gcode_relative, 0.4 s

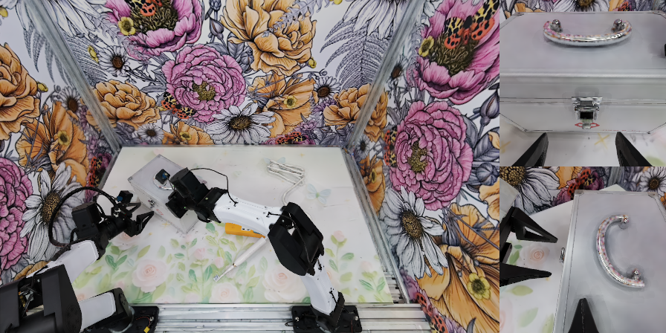R 324 190 174, 42 70 -58, 86 -51 -1, 0. L 315 296 117, 77 -49 -42, -55 -84 -1, 64. Camera -130 -69 868, 65 -1 -76, 0 -100 1

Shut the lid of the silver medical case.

T1 G91 G1 X-0.3 Y0.3 Z0.6 A0.1 B-0.2 C-0.3 S0.0
T2 G91 G1 X-4.3 Y3.4 Z0.9 A0.0 B0.1 C-0.4 S63.6
